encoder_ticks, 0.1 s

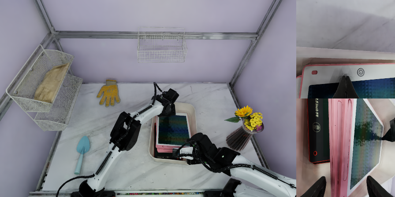R joints 44 56 30 -26 10 -55, 209 -138 97, 55 29 -79, 82 0 57, 63. L joints -40 145 126 -45 -4 -39, 461 -71 38, 38 -23 -90, -5 -97 23, 0. Camera -126 65 895, 63 -1 -77, -1 -100 1
2545,2688,2390,1754,2165,1427,63,1588,3697,3483,1531,1998,1601,0

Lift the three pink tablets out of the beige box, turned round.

2566,2706,2395,1780,2203,1452,64,1587,3702,3472,1527,2008,1600,0
